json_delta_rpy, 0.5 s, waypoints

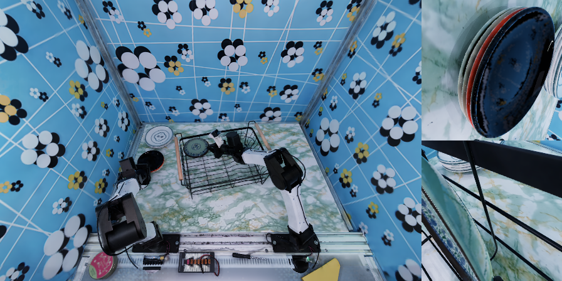R 468 73 85, 43 81 -41, 82 -54 -21, 4. L 327 400 75, 69 0 -73, 72 7 69, 14. Camera -134 56 882, 64 1 -77, 0 -100 -1

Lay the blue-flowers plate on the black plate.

{"right": {"position": {"x": -8.1, "y": -19.1, "z": 101.3}, "rotation": {"roll": 4.2, "pitch": 3.0, "yaw": -5.3}, "grip": 0.00}, "left": {"position": {"x": -27.3, "y": -28.2, "z": 112.3}, "rotation": {"roll": 0.8, "pitch": -2.8, "yaw": -9.7}, "grip": 0.39}}
